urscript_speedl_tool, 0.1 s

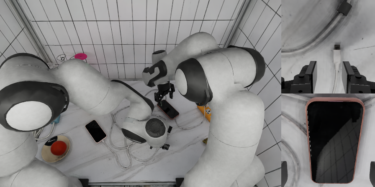R 153 810 597, 20 94 -26, 80 0 60, 85. L 78 824 323, 10 97 20, 88 1 -48, 27. Camera 892, -1 78 63, 100 1 0

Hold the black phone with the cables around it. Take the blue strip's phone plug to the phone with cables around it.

speedl(in_tool([0.001, 0.001, 0.040, 0.00, 0.00, 0.00]), a=5) # right
rq_move(1) # right
speedl(in_tool([0.001, 0.003, 0.032, 0.00, 0.00, 0.00]), a=5) # left
rq_move(187) # left
